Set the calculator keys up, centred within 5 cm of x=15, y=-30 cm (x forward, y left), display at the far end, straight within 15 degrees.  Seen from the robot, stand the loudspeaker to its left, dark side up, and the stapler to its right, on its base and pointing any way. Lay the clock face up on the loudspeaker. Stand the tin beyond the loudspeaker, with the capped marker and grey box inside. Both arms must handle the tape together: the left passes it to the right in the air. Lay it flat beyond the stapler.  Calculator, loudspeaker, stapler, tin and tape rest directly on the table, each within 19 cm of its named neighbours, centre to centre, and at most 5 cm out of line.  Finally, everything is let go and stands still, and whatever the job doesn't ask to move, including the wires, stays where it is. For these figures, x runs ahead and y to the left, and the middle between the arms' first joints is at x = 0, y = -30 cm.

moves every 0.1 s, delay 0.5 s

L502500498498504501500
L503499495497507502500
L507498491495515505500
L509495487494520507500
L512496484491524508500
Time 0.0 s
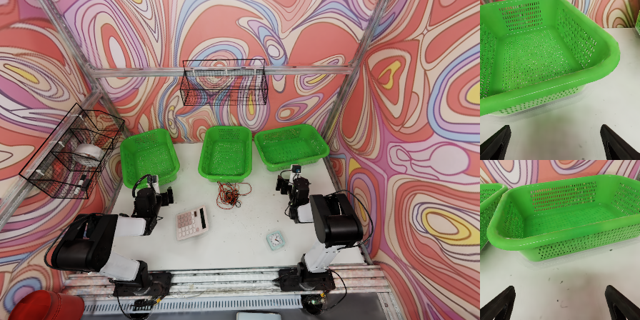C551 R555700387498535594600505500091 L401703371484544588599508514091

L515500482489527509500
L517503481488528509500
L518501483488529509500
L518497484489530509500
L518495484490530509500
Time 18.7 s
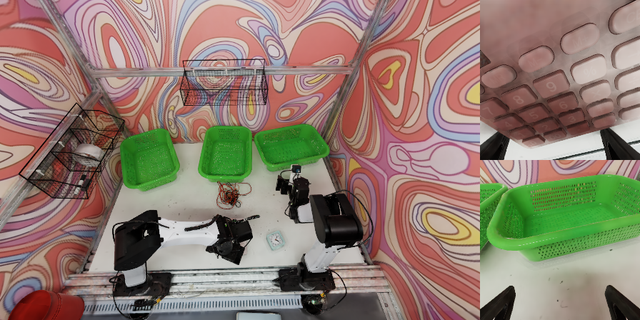C551 R555700387498535594600505500091 L482720303500600499593500464091

R475490461482489496500 L495452504
R483505470482492496500 L496461504501500497500
R483505470481492496500 L490462506501500499500
R482500467481492495500 L483463509501500500500
R478489462481490495500 L482456512502500500500
R485488472487493496500 L486462509503500499500
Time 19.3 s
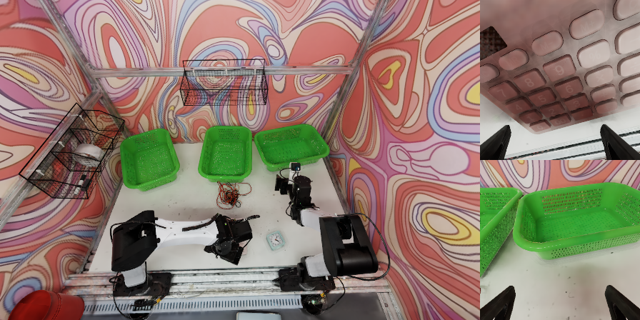C551 R550690381493539592600504506091 L480716302498600498593502464091

R486493470486492495500 L482464511505500498500
R484500464483491494500 L474466514507499500500
R479494459483489494500 L469463519509498500500
R478489459487488494500 L466462523511496499500
R480492458488488494500 L465463524513496498500
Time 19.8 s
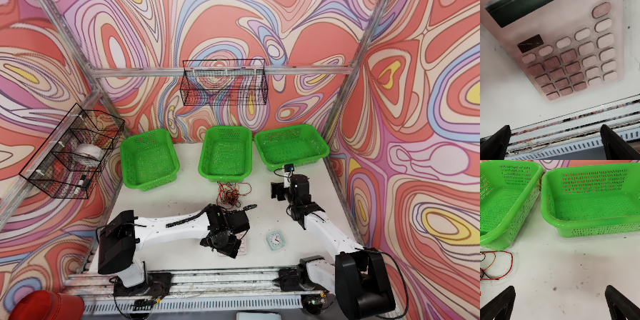C551 R542685370485554583599502517091 L479702305499600499594500466091

R481498457488488493500 L463465525514496498500
R489500468490491494500 L471475519511498500500
R489500470493491494500 L470478518511498501500
R486500468495489494500 L468478519511497501500
R480498463496486494500 L464472523513496500500
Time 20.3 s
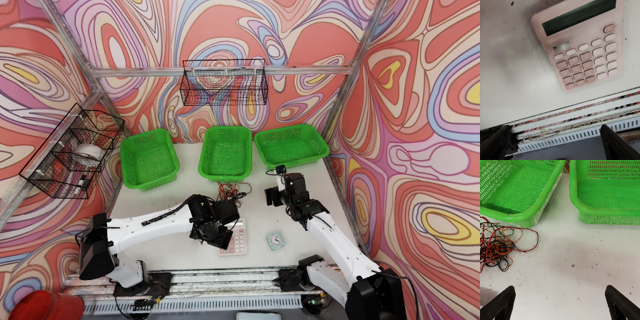C551 R533681358477567571595501531091 L471690309501600505596500471091

R487497473498490495500 L470477518511497500500
R489497474498491495500 L470477518511497500500
R487498472498490495500 L469476520512497500500
R481497466497486495500 L465470524514496500500
R488495476498491496500 L472474518512498500500
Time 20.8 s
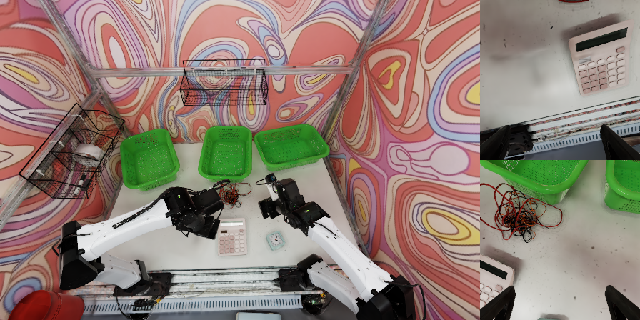C551 R525682344470575559589499546091 L460680315502599516597501477091

R489495477498492496500 L473473518512498500500
R487496474498491496500 L471473520513497500500
R481498467498488495500 L466468524514496499500
R488498476498492496500 L473472519513498499500
R489498478498493496500 L474471518513498500500
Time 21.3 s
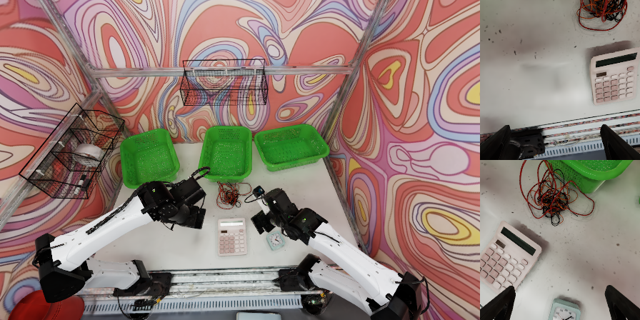C551 R516683331463579548576496565091 L448671322502596527599502486091

R487498476498492496500 L472472519513498500500
R481498469497489495500 L466468523514496500500
R487497478498493496500 L473472518513497500500
R488497479498493496500 L476471516514497500500
R486498475498491496500 L474472517514496501500
